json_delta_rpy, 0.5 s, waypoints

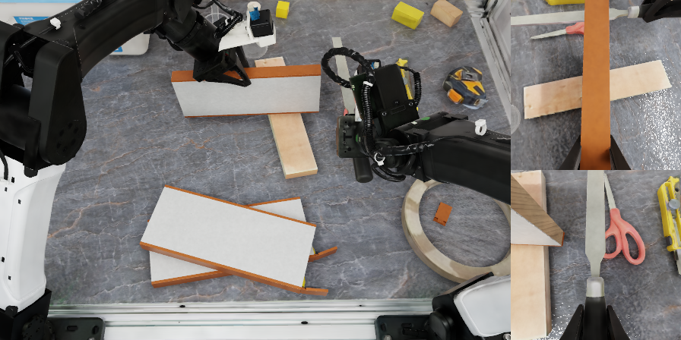R 331 -198 77, 63 3 -78, 3 -100 -1, 20. L 425 -4 115, -1 -64 -77, -100 3 -1, 22. Camera -119 -8 727, 50 -2 -87, -1 -100 2

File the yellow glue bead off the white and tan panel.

{"right": {"position": {"x": -86.8, "y": -10.2, "z": 20.5}, "rotation": {"roll": -0.3, "pitch": -3.9, "yaw": -3.3}, "grip": 0.00}, "left": {"position": {"x": -7.4, "y": 9.4, "z": -27.4}, "rotation": {"roll": 4.0, "pitch": 3.2, "yaw": 0.5}, "grip": 0.00}}
